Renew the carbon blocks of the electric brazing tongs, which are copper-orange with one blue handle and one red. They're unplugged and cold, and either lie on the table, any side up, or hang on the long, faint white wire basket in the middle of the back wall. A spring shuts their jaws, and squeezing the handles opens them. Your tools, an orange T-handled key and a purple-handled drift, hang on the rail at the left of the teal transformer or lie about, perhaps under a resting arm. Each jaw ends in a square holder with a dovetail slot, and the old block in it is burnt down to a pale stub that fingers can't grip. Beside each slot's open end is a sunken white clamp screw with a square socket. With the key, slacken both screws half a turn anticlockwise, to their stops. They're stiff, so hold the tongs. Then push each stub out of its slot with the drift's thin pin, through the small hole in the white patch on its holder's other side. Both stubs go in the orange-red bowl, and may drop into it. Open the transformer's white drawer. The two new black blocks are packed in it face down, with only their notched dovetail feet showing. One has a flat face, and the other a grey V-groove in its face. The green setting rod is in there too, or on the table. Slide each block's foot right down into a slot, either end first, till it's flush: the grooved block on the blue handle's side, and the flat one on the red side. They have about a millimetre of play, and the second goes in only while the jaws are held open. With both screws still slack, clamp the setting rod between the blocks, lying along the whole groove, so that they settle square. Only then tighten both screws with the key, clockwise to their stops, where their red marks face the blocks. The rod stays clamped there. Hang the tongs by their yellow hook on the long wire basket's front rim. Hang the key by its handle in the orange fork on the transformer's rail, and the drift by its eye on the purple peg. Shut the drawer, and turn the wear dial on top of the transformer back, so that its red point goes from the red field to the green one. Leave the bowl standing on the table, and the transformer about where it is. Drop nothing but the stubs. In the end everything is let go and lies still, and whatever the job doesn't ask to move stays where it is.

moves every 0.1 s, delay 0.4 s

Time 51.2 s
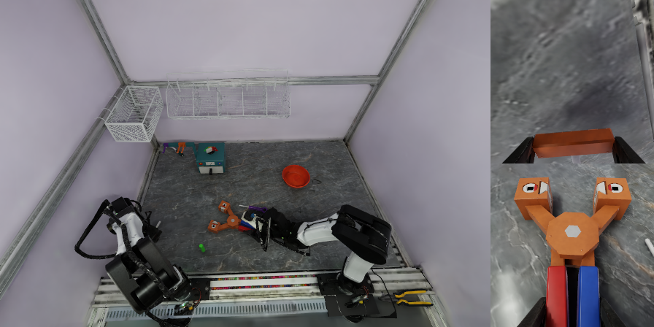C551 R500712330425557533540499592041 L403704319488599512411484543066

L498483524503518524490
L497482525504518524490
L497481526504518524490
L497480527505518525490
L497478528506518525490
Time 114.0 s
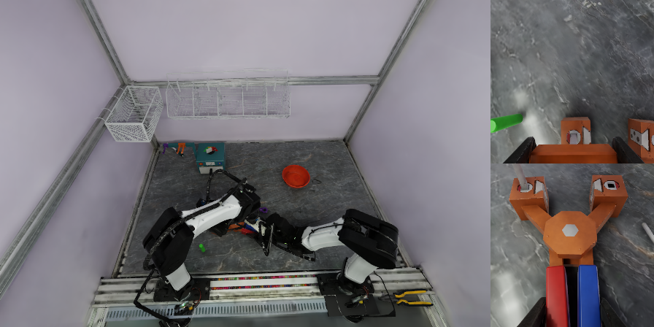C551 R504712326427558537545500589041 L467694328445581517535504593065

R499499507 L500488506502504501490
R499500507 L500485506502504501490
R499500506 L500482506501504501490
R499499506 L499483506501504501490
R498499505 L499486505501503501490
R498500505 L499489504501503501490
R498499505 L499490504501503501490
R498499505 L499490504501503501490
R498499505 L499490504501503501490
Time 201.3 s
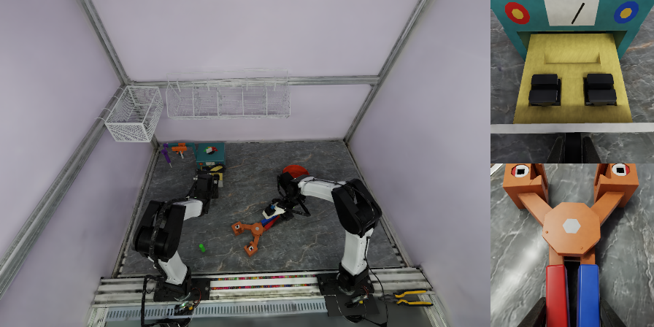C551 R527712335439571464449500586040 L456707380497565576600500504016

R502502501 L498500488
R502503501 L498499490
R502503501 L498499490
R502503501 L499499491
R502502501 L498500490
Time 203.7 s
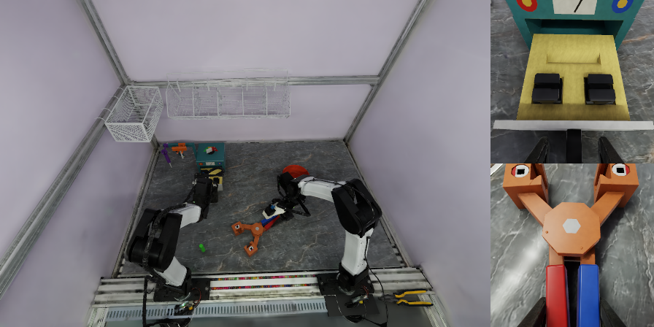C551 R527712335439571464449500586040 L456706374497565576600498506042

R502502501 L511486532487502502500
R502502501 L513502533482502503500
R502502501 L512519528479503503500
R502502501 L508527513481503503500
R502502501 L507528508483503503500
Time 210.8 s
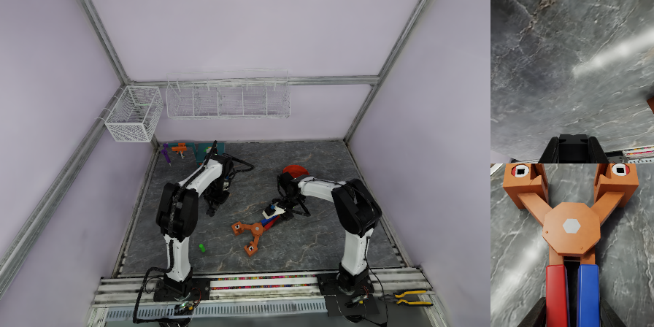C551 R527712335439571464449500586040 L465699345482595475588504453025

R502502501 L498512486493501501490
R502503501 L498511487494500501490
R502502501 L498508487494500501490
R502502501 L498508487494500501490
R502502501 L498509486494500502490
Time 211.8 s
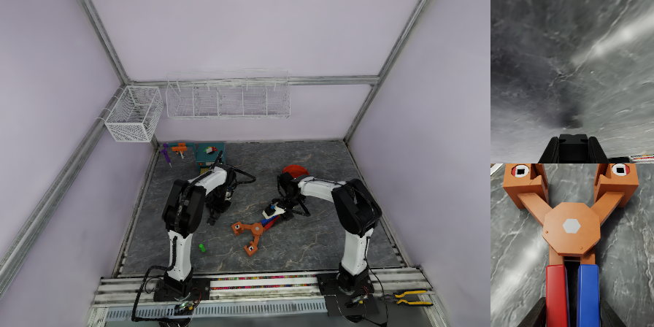C551 R527712335439571464449500586040 L465710341479593468586502449025

R502502501 L496500485493500502490
R502502501 L496500485493500502490
R502502501 L496499486494500502490
R502503501 L497499488495499501490
R502503501 L498499492496500501490
R502503501 L499499495
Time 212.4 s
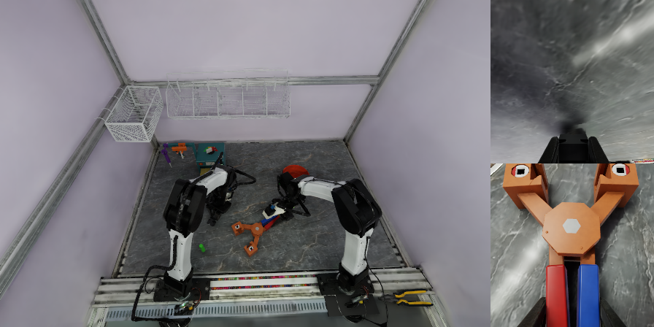C551 R527712335439571464449500586040 L465712341479592468586502449025

R502503501 L499499498
R502502501
R502502501
R502503501
R502502501
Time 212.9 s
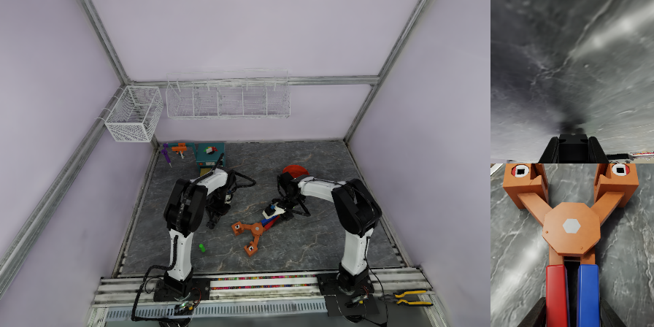C551 R527712335439571464449500586040 L464712337478590463586500449025

R502503501 L500500501500500500532
R502502501 L501500501501500500532
R502502501 L500500501501500499521
R502502501 L500500501502500499500
R502503501 L499499499508500495500
R502502501 L498497497514499492500
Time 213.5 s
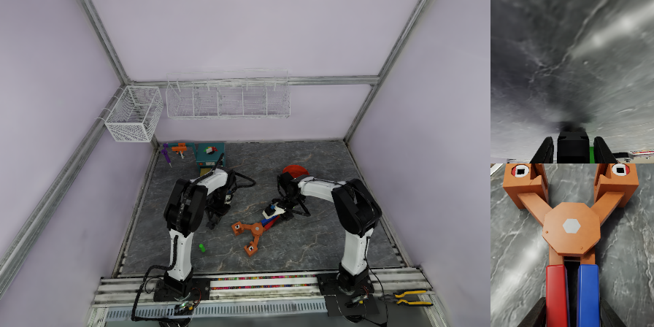C551 R527712335439571464449500586040 L464711337478590463586500449045

R502502501 L498492498521499487500
R502502501 L501488506528500484500
R502503501 L502490511528499484500
R502502501 L503494513527499485500
R502502501 L505497516522500488500
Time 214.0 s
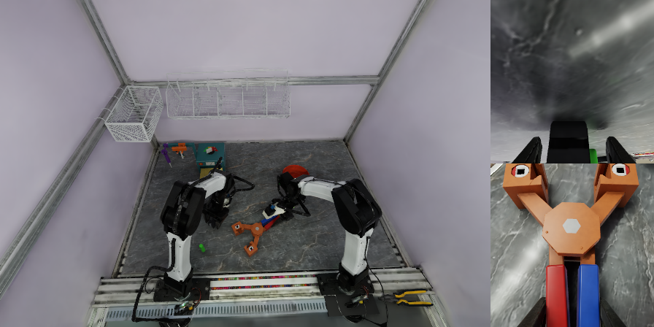C551 R527712335439571464449500586040 L463712332479591465586499449056

R502502501 L505501517517500490500
R502503501 L506503519515500492500
R502503501 L505502517512500494500
R502502501 L505499515510500495500
R502502501 L505496517509500496500
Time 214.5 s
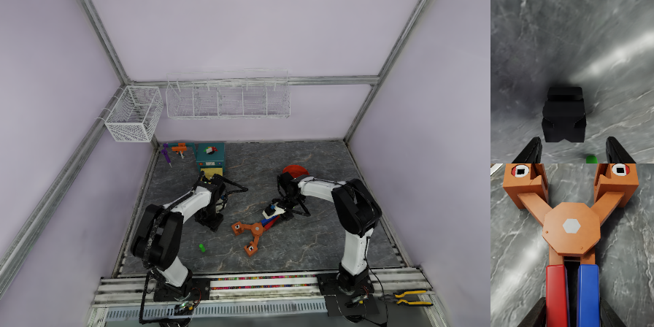C551 R527712335439571464449500586040 L461710329493599488586500449056

R502502501 L505495516508500496500
R502502501 L504495514507499497500
R502502501 L503495513507499497500
R502502501 L503496512506499497500
R502502501 L502497509504500498500
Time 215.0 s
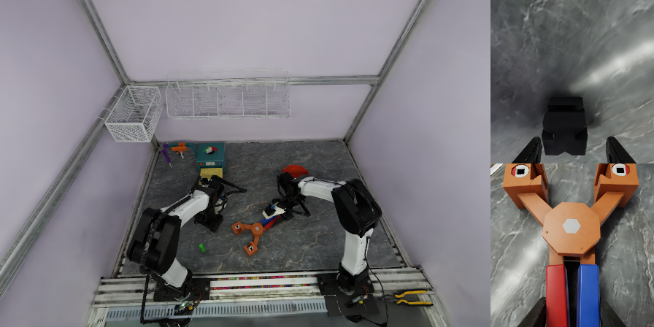C551 R527712335439571464449500586040 L461711330496600493586500449056

R502502501 L501499504
R502502501 L501499502
R502502501
R502502501
R502503501
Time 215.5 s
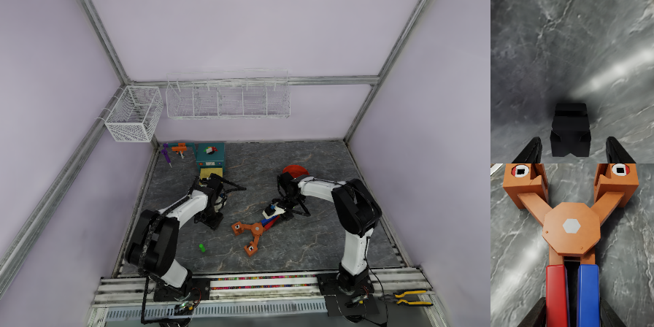C551 R527712335439571464449500586040 L462710332498600498586501449056

R502502501 L500499501500500500463
R502502501 L500499501500500500463
R502503501 L500499501500500500480
R502503501 L500499501500500500490
R502502501 L500499501500500500490
R502502501 L500500501501500500490
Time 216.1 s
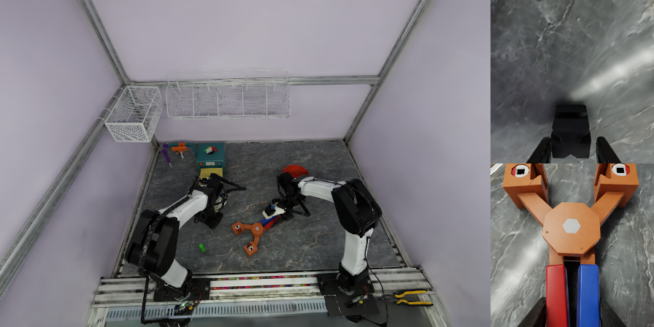C551 R527712335439571464449500586040 L462710333498600499586501449034

R502502501 L500499500
R502502501
R502502501 L501492499500499500490
R502502501 L501485499
R502502501 L508478497500493500490
R502502501 L514474493500487500490
R502502501 L520476488498480500490
R502503501 L524478484497475501490
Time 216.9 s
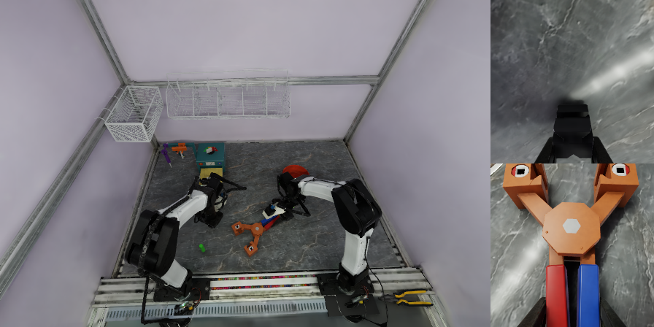C551 R527712335439571464449500586040 L462710333499600499586501449029

R502503501 L525483483497470501490
R502502501 L526486482497468501490
R502502501 L525490483497467501490
R502503501 L525491484497466501490
R502503501 L526493485497466501490
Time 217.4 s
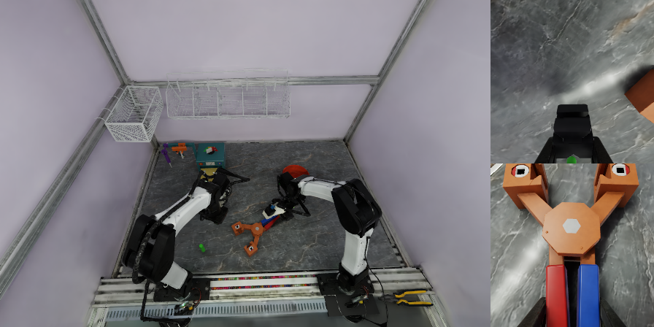C551 R527712335439571464449500586040 L469700333500600501593501463029

R502502501 L526496485497466502490
R502502501 L526498485496466502490
R502502501 L525499485496466502490
R502502501 L524498485497466502490
R502502501 L522498486497468503490
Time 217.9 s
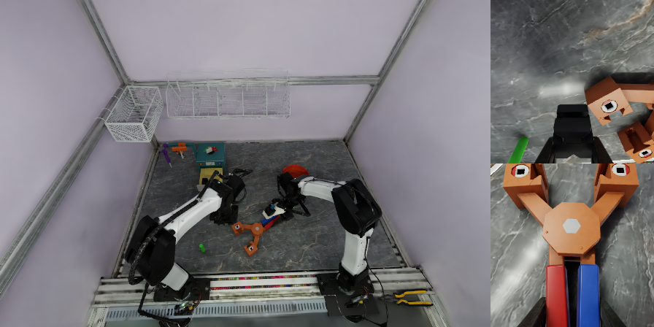C551 R527712335439571464449500586040 L481695328501600501600500496029

R502502501 L515500489497474503490
R502502501 L511505491497478503490
R502502501 L508510491497481503490
R502502501 L505510492497486504490
R502503501 L503512495497491503490
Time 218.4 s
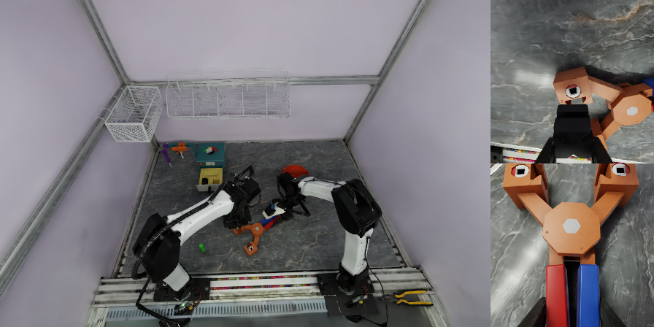C551 R527712335439571464449500586040 L493692324502600501595498530029

R502502501 L501513497498495503490
R502502501 L501514498499497502490
R502503501 L499514497498498502490
R502502501 L498517496498498503490
R502502501 L497519495497498504490
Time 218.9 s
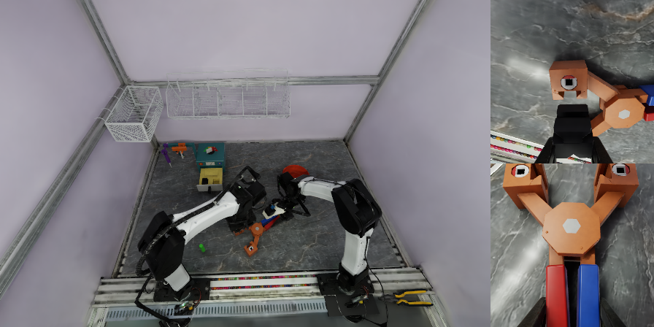C551 R527712335439571464449500586040 L496694322501600499589500546029

R502502501 L497519494497499504490
R502502501 L496516495497499504490
R502503501 L496513495498499503490
R502502501 L496511495498499503490
R502502501 L496511494498499503490
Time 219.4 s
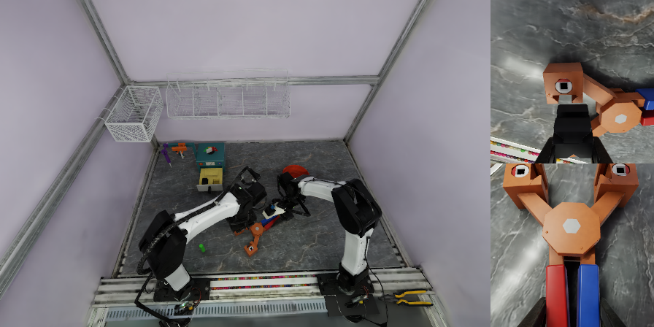C551 R527712335439571464449500586040 L497695323502600500588498547029

R502502501 L496510494498499503490
R502502501 L496510494498499503490
R502502501 L496508495498499503490
R502503501 L498505497
R502502501 L499503498
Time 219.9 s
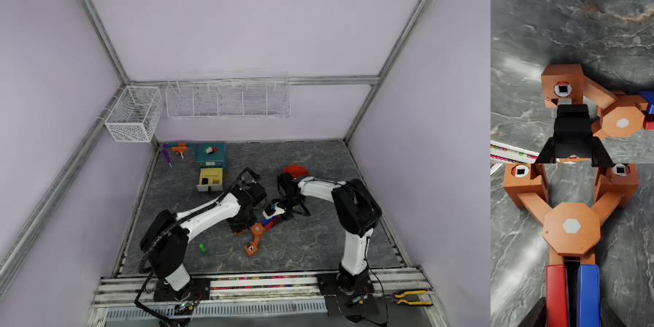C551 R527712335439571464449500586040 L497697323502600500588499547029

R502502501
R502503501
R502502501
R502503501
R502502501 L499502499499501502490
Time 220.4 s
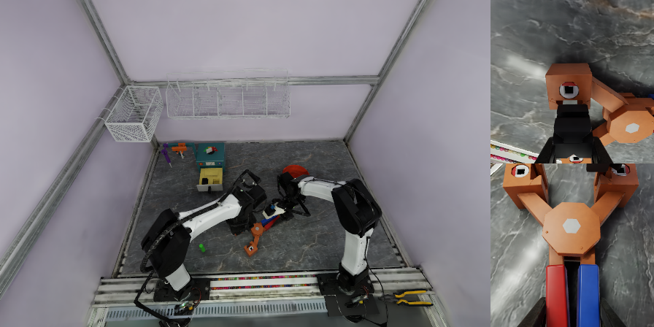C551 R527712335439571464449500586040 L496699321500600498588501548029

R502502501 L499505498
R502502501 L499504497
R502502501 L499502498
R502503501 L500501500
R502502501 L500501500500500501490
R502502501 L500502500
R502502501 L499503500499500502490
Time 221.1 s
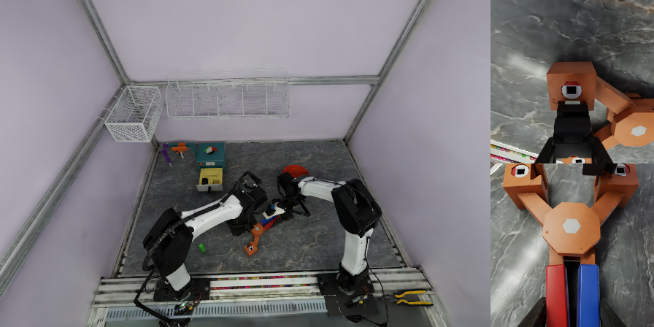C551 R527712335439571464449500586040 L496701321498600496588503547029

R502502501 L499504500
R502502501 L499505500499500502490
R502503501 L499504500499500502490
R502503501 L498505500498501502490
R502502501 L498503500
R502502501
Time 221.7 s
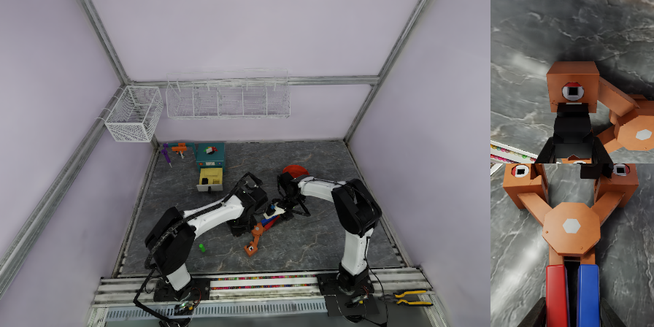C551 R527712335439571464449500586040 L496702320497600495588505547029

R502502501
R502502501
R502502501
R502502501
R502502501
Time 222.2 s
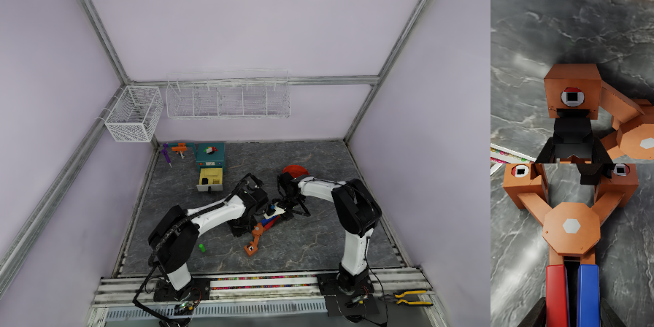C551 R527712335439571464449500586040 L496704320495600494588507547029

R502502501
R502502501
R502502501
R502502501
R502502501
R502502501
R502502501
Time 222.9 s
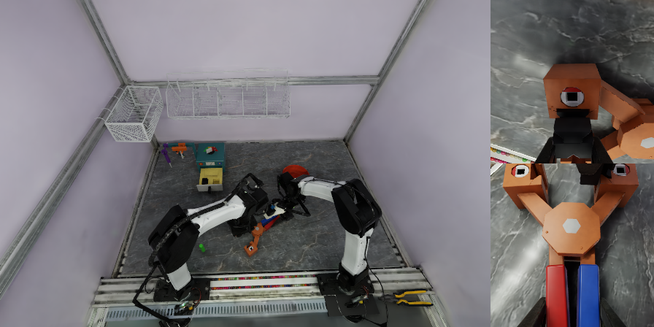C551 R527712335439571464449500586040 L496704320495600494588507546029

R502502501
R502502501 L500502499501498499490
R502502501 L500505499503498496490
R502502501 L500507499503497495490
R502502501 L500509500504497494490
R502502501 L500509500503497495490
R502502501 L500510500502497496490
R501502501 L500508500502497497490
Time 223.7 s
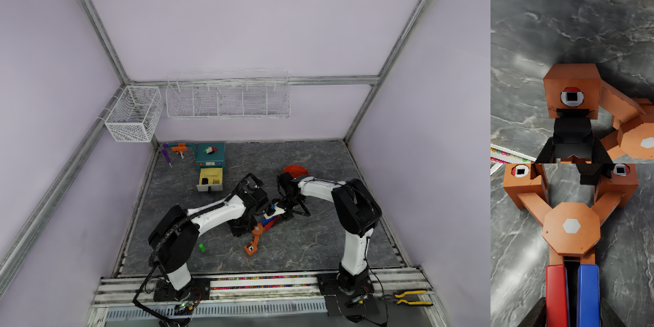C551 R527712335439571464449499586040 L496704320496600494589506546029

L500508500501497498490
L500509500501497498490
L500508500501497498490
L500508500501498498490
L500508500
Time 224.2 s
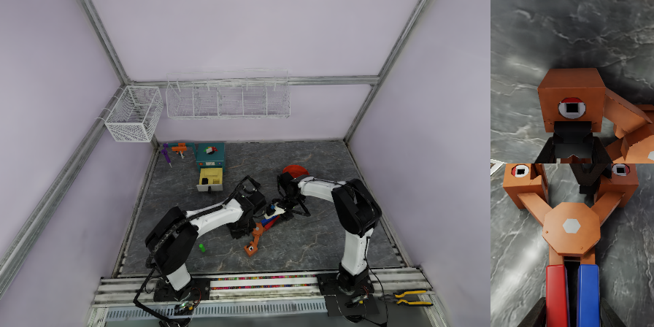C551 R527712335439571464449499586040 L496707320499600497588503547029

L500507500
L500507500
L500506500
L500506500
L500506500
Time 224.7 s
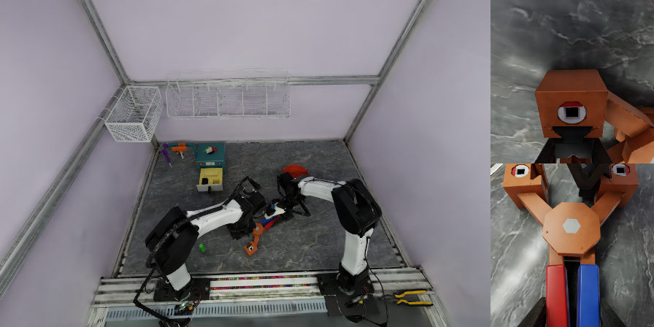C551 R527712335439571464449499586040 L496708320499600497588502547029

R501502500 L500506500
L500504500
R501502500 L500504500
L500504500
L500504500
L500504500
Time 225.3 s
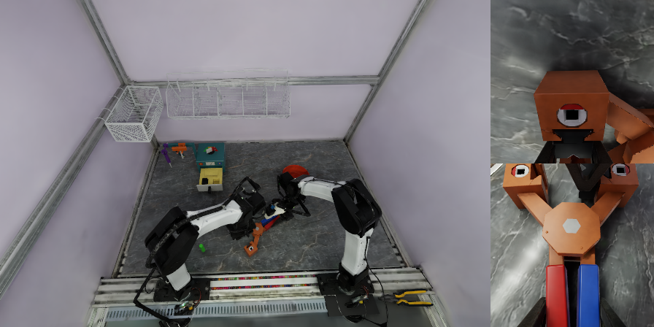C551 R527712335439571464449499586040 L496709320500600497588501547029

L500504500
L500504500
L500504500
L500504500
R501502501 L500504500
L500502500500499500515
L500500500500499500515
L500490501500499500511
L503477505
L497467516504502500500
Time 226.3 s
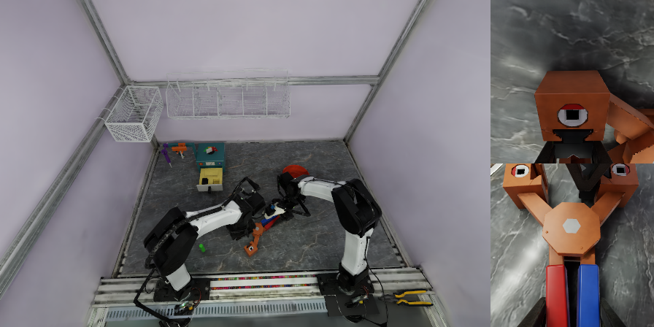C551 R527712335439571464449499586040 L496709320501600498588501548031

L490459528507504500500
L483462537511507500500
L478467542513510501500
L477472543514512502500
L484477535512511502500
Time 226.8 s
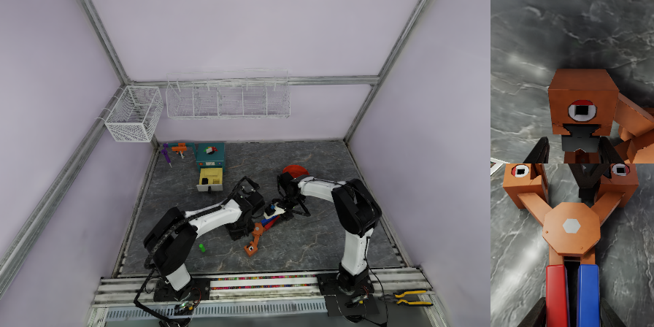C551 R527712335439571464449499586040 L494706320499600496587503549043

L485478538514511502500
L485478541515512502500
L481476549517512502500
L487476544516510500500
L488476546517511500500
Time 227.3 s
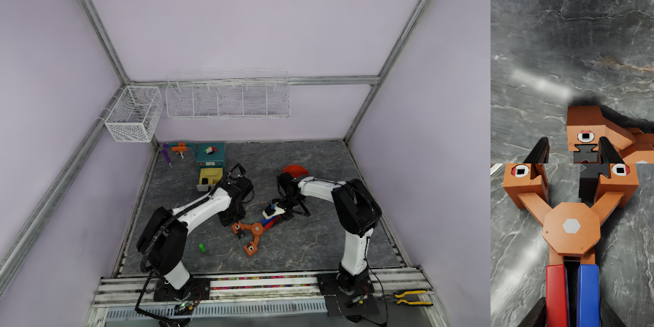C551 R527712335439571464449499586040 L485700332497600504589501545043

L488477548518512501500
L484475555520512501500
L489476548518510501500
L488477550518511501500
L487478552519512502500
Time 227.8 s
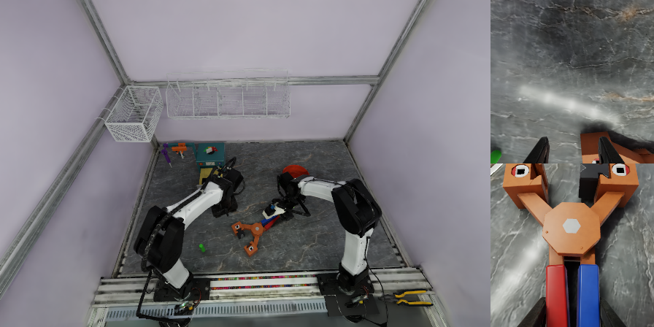C551 R527712335439571464449499586040 L476699342494599511593501537043

L482478558520512502500
L487480551518510502500
L488481552518510503500
L488481555519511503500
L483480561520511503500
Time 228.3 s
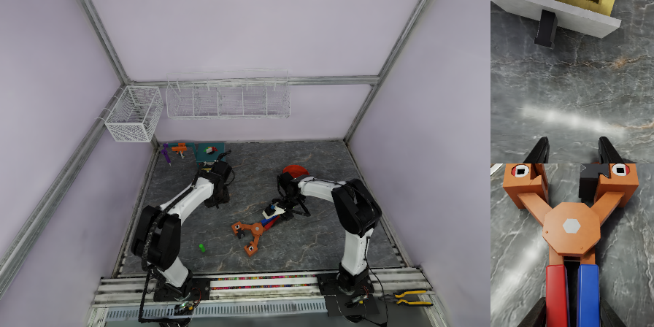C551 R527712335439571464449499586040 L468697353495597522596498529043

L487479554519510503500
L488479555519511502500
L488480557520511502500
L484481563521511502500
L489480555520510502500
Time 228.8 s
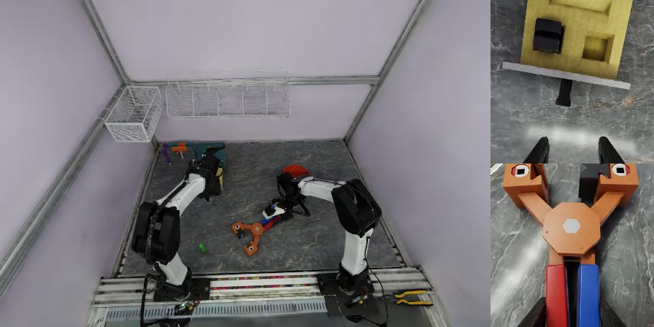C551 R527712335439571464449499586040 L459697366494594532598499521043

L491482555520511502500
L493483553520511502500
L494484549519509501500
L497488540517506501500
L502489533515505501500
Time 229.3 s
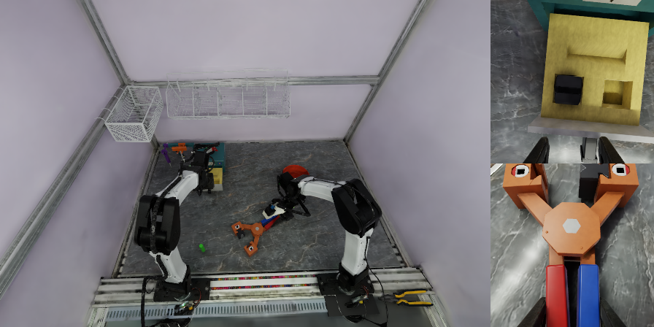C551 R527712335439571464449499586040 L451700377495591541599500513043

L504489527513504501500
L504495523511503501500
L504496521510503500500
L503494520510503500500
L503493520510503500500
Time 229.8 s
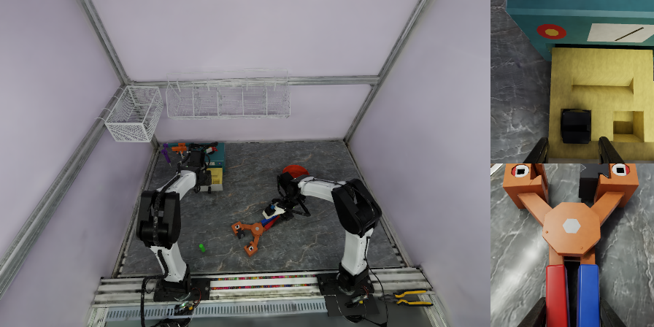C551 R527712335439571464449499586040 L448702385497587549600500507043

L503493520510502500500
L503494519509502501500
L502497518508502501500
L502499516507502501500
L502498514507502501500
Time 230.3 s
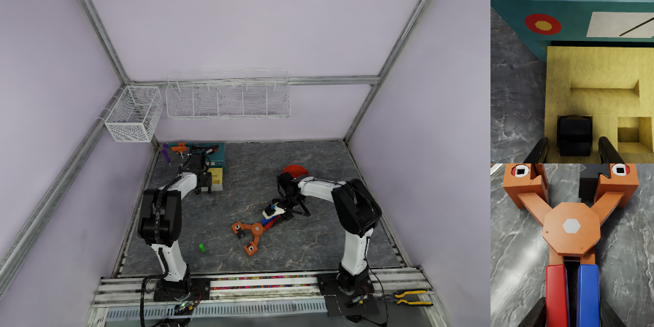C551 R527712335439571464449499586040 L448706386497586550600499506043

L502497512506502501500
L501496511505502501500
L501496510504501501500
L501496510504501501500
L501496510504501501500
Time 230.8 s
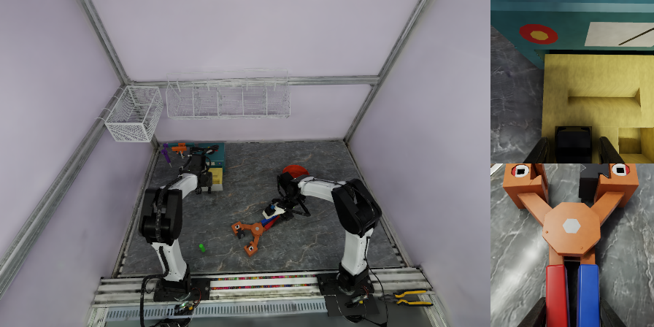C551 R527712335439571464449499586040 L448707388498585553600499506043

L501496509504501501500
L501495507503501500500
L502495506503501500500
L502495506503501500500
L501495506
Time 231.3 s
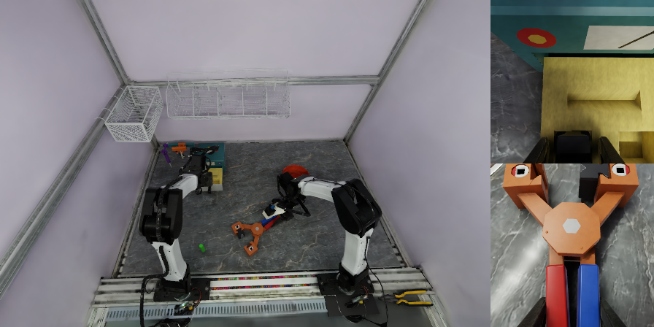C551 R527712335439571464449499586040 L448707388498584554600499505043

L501495505
L501495504
L501495503
L501495503
L501495503
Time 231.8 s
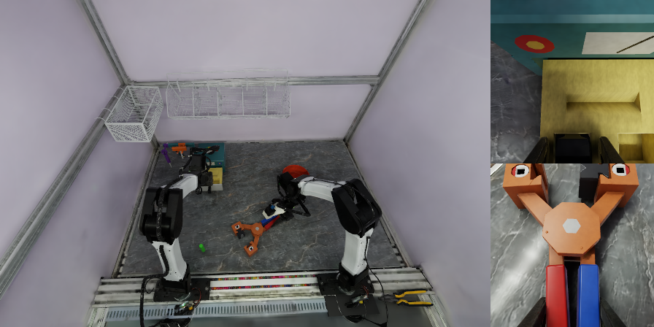C551 R527712335439571464449499586040 L448707389498583555600500504043

L501496502
L500496502
L500496502
L500496502
L501497501
L500497501
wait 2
L500498500500500500473
L499498499500500500473
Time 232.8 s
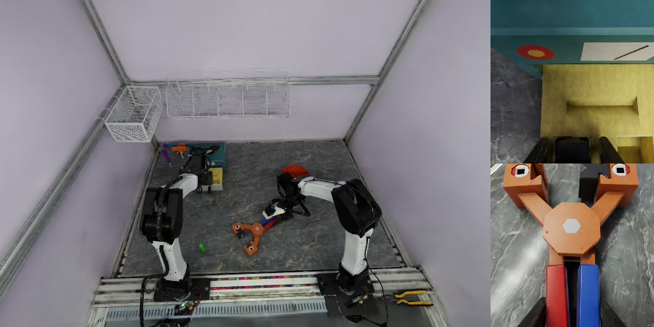C551 R527712335439571464449499586040 L448707390498583556600500504043

L499497499500500500486
L500497499500500500492
L500490499500500500492
L500483499500500500492
L500473499
L500463498
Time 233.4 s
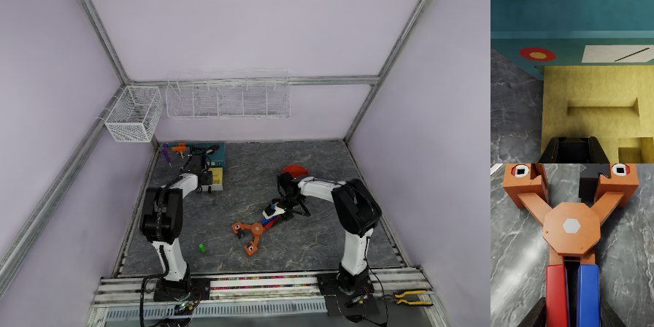C551 R527712335439571464449499586040 L448706390497583556600500505025

L502456492498502501490
L503453486494503502490
L506463471486507504490
L508476457479510506490
L510492445473512507490
L510501439470513508490
